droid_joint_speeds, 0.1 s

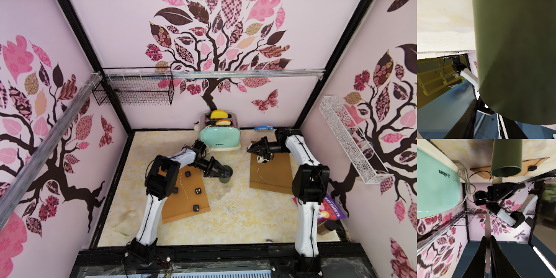R joints 2 138 126 -81 -79 87, 457 -122 210, -4 98 -19, -100 -4 0, 9. L joints -19 134 96 -44 82 -90, 367 1 117, -31 -94 -15, 93 -33 14, 31. Camera -85 39 907, 65 5 -76, 8 -100 0

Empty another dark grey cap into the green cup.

[0.00, 0.00, 0.00, 0.00, 0.00, 0.00, 1.00, -0.03, -0.05, 0.02, 0.00, -0.35, -0.01, 0.78]
